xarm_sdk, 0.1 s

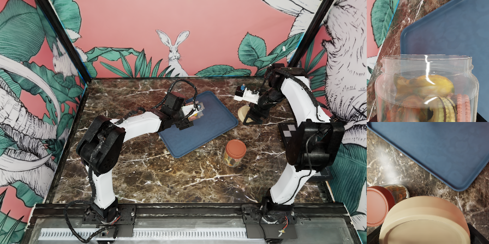R 345 -249 183, 4 41 -91, 90 -41 -14, 84. L 418 -1 106, 61 -43 -67, -79 -34 -50, 82. Camera -139 8 871, 55 1 -83, 0 -100 -2
right.set_servo_cartesian([345.2, -249.1, 183.1, -171.3, -22.5, 62.2])
right.set_gripper_position(764)
left.set_servo_cartesian([418.3, -0.7, 106.4, -143.0, -33.4, -89.0])
left.set_gripper_position(749)

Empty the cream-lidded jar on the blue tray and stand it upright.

right.set_servo_cartesian([352.8, -282.5, 140.6, -172.3, -13.8, 55.1])
right.set_gripper_position(395)
left.set_servo_cartesian([457.8, -2.5, 96.9, -135.4, -24.2, -87.7])
left.set_gripper_position(378)
